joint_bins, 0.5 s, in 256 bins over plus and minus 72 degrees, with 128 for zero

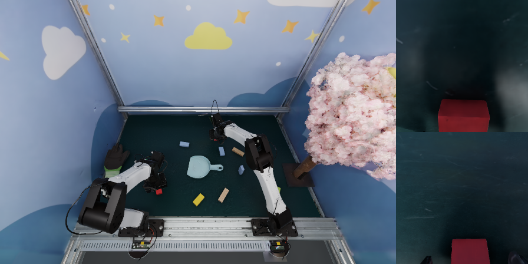R joints 27 139 115 -38 10 19, 530 -76 24, 47 4 -88, 8 -100 0, 55. L joints -13 79 36 -47 1 -32, 183 258 19, 0 -1 -100, 32 -95 1, 57. Camera -135 56 869, 64 -1 -77, 0 -100 1

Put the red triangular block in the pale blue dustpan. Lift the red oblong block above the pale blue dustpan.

128 128 128 128 128 128 145 128 128 128 128 128 127 149
